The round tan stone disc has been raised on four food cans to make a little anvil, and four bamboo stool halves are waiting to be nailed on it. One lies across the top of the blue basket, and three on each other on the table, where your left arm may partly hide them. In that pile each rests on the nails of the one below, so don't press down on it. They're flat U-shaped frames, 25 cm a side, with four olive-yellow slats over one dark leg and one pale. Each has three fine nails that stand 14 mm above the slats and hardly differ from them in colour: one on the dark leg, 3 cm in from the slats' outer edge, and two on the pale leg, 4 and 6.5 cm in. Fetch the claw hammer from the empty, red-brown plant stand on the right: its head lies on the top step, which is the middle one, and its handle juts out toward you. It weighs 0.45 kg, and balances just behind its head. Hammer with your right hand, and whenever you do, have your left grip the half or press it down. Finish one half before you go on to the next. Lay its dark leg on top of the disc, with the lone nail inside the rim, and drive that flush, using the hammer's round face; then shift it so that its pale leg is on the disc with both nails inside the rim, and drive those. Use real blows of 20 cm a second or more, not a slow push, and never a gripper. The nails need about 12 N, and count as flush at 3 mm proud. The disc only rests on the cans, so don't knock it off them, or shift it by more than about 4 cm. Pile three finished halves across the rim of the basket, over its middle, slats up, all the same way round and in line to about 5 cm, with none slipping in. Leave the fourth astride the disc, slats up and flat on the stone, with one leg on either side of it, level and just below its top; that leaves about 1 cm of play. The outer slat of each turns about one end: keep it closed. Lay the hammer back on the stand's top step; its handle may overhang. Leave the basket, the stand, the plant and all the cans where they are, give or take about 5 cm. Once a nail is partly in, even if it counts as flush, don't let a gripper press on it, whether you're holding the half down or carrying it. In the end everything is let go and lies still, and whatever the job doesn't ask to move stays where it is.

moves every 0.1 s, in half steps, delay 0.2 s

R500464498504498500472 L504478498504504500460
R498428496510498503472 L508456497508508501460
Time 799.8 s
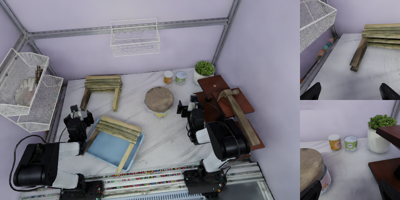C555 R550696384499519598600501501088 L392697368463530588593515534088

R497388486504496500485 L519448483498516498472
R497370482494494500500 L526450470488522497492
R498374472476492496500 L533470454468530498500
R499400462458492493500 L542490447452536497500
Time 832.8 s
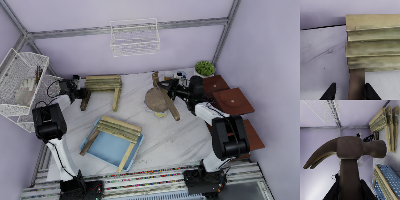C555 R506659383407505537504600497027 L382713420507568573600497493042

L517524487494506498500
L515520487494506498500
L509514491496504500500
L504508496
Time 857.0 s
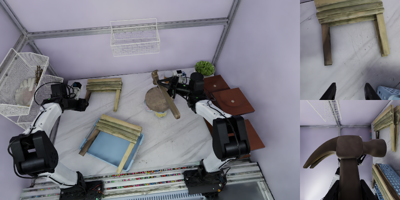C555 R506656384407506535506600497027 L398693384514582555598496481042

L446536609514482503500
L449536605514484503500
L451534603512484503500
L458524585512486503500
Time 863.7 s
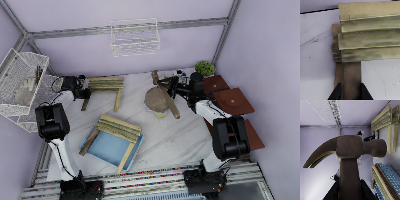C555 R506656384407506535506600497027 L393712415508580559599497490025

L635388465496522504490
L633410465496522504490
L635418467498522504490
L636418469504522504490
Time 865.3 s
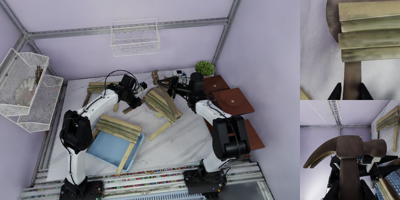C555 R506656384407506535506600498027 L480700381535589528563499422025

R500574504 L512496497509508493490
R499576508 L508502497505506492490
R499570510 L506508494502504494490
R499544508 L503502490
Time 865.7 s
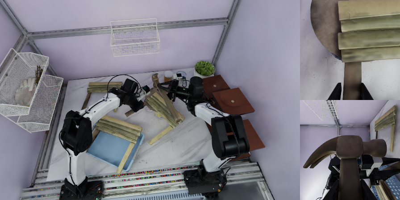C555 R506664383407506535506600498027 L482703381539587531561501421025

R499522508 L501496488
R500512506 L501496488
R500514506 L499496488
R500518506 L499496488
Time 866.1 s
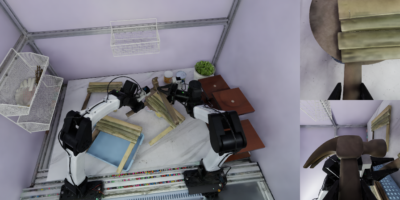C555 R506668383407506535506600498027 L483703382540586532561502420025

R500520506 L499496488
R500520506 L499496488
R500516504 L499496488
R500508502 L499496488
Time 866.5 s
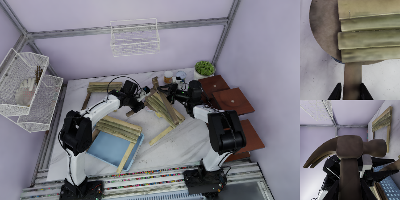C555 R506668383407506535506600499027 L483703382540586532561502420025

L499496490
L501496492
L500496494
L500496496
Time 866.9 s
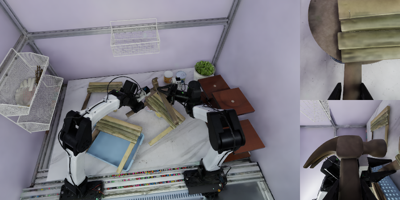C555 R506670384407506535506600498027 L483703381541586532560501420025

L500496498
L500496500
L502496502
L502496504
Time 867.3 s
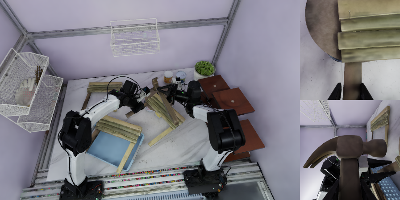C555 R506670384407506535506600498027 L483703380541586530559500420025

L502496504
L502498504
L502498504
L500498502
R500496496500502502490
R498490494
R498490494
R498486494
R498590494
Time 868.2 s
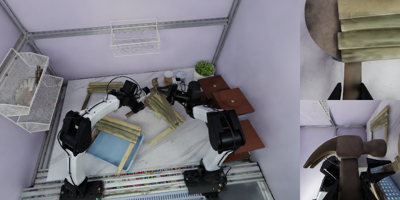C555 R506670383407506535506600497027 L483703380541586530559500420025

R498694494
R498580494
R501402492
R500500500500500500490 L500500500
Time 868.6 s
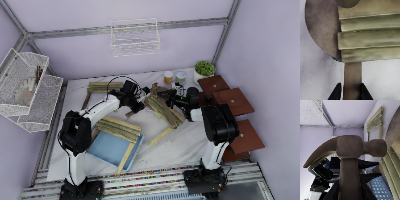C555 R506683384407504535505600502027 L483703380541586530560500420025

R500500500500500500490
R500550504
R500546498482500497490
hold
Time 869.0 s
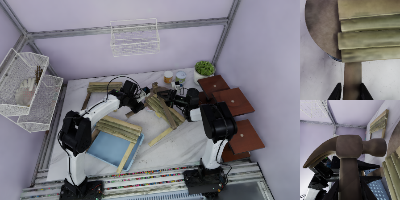C555 R505682384406503535505600505027 L483703380541586530560499420025

R500452500
R500412502
R504402500 L505480508504500498490
R508400503 L509458519508500495490
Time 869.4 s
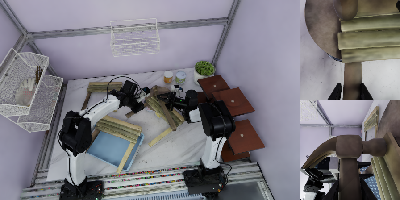C555 R506685383406506535506600498027 L483703380541586530560500420025

R514410501500502502490 L507438515506500496490
R518422499492502501490 L505418510506500496490
R522416498490502501490 L505414510504500496490
R524404498492502501490 L504422506504500496490
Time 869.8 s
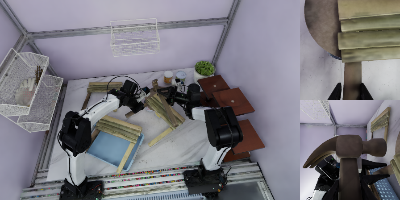C555 R506672383406504535505600502027 L482702379540587529560499420025

R520412495 L504440506504500496490
R515428493 L505454508506500496490
R509456493494500502490 L507462513508500495490
R504474494492500501490 L511460519511500493490
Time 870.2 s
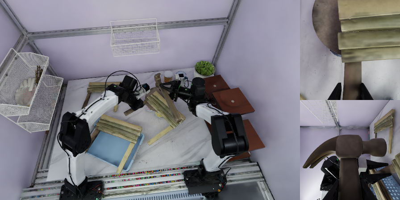C555 R509660384407505537505600500027 L481696378538589526560498420025

R504478494 L512458523513500491490
R504472496 L512458523513500491490
R504470496 L512462523513500491490
R504468496 L509472517511500493490
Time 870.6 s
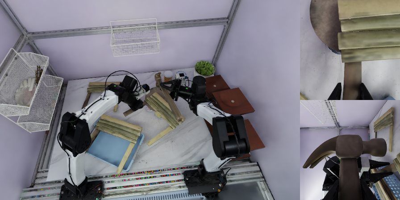C555 R509661384407506536505600496027 L481695377538589526560498420025

R504468496 L507480513506500494490
R502472498 L503488508
R502484498 L504494506
hold
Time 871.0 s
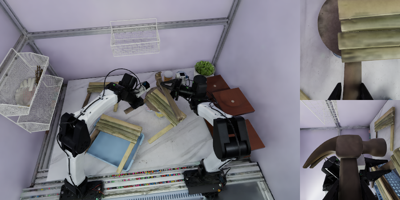C555 R510658383407506537504600496027 L482691379540587529560500420025

R500508500 L502504498
R500508500
R500506500 L502504500
R500506500 L500504498
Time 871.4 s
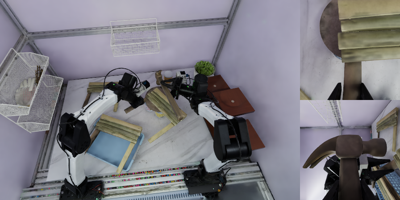C555 R510656383407505537504600497027 L483690380540586530560500420025

R500506500 L500504498
R500506500 L500504498
R500506500 L500504498
R500506500 L500504498
R500506500 L500504500
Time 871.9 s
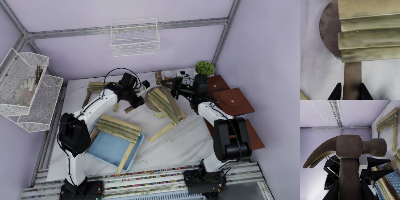C555 R510656383407505537504600497027 L483690380541586530560499420025

R500508504500508498490 L485500509500494500490
R502510506500514498490 L473496518498490500490
R505514510500526498490 L447492536498478500490
R509514515500538498490 L422486553496468500490
R505506512502536498490 L403494565496460500490
R505496512506532498490 L395506567496454504490
R505490510506522498490 L393526565494454506490
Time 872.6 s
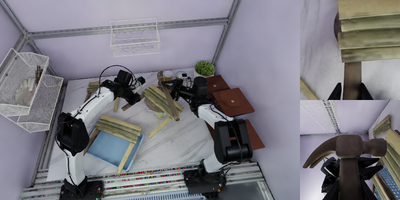C555 R511659384412507547505600494027 L476687386540585534567498426025

R505492508506516500490 L397538565491454507490
R504492504506510500490 L416556556491462507490
R500494500504506500490 L431576547491468509490
R498506496506502500490 L456586527491478509490
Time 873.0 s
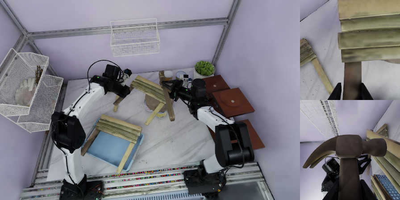C555 R512660386417508555506600494027 L461685396533584543582497443025

R496520496506502500490 L475588516493486510490
R496534496506500500490 L485590507493492508490
R496540500508500501490 L490588505495494508490
R496540504508500501490 L491582507495496508490
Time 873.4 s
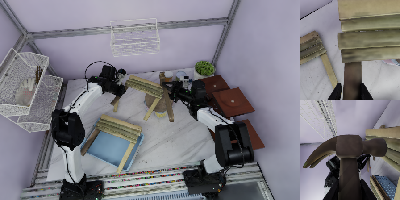C555 R512663385418509556506600492027 L454692400528585545588497452025

R496542506508500501490 L491576507495496508490
R496526504508500501490 L491562509497496508490
R496510504510500501490 L490556505495496508490
R496496504512500503490 L490550503495496508490
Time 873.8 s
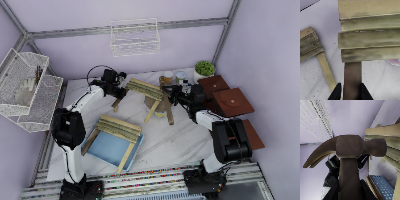C555 R512669385418510556506599491027 L454697400528585545588497452025

R496496504510500503490 L490548501493496508490
R496500504508500501490 L488550501493496510490
R496506502 L488550499493496510490
R498508502 L488546497493496508490
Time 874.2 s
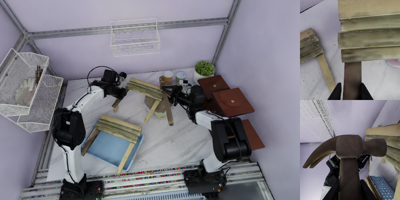C555 R512669385418508556505600494027 L454698401528585546588497452025

R500506502 L492532495494498506490
L496510500
L496506500
L496506500
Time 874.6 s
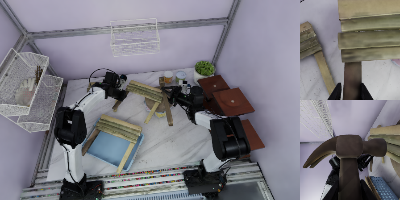C555 R512670385418507556505600495027 L453703401526586544589497454025

L496506500
L496506500
L496506500
L496504500
L496504498
